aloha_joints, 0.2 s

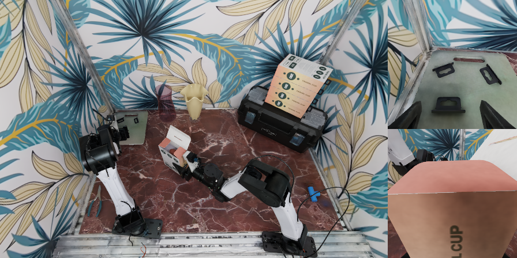R joints 59 125 51 75 1 -2, 272 165 115, 52 86 -3, 86 -52 0, 57. L joints 32 120 54 43 17 7, 470 537 52, 89 22 -40, 24 -97 0, 72. Camera -135 55 883, 61 6 -79, 10 -100 0
[0.556, 2.089, 0.939, 0.749, 0.299, 0.125, 0.80, 1.033, 2.185, 0.898, 1.303, 0.011, -0.038, 0.63]

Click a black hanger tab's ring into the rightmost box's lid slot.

[0.558, 2.095, 0.941, 0.757, 0.300, 0.116, 0.81, 1.037, 2.185, 0.897, 1.301, 0.010, -0.040, 0.61]
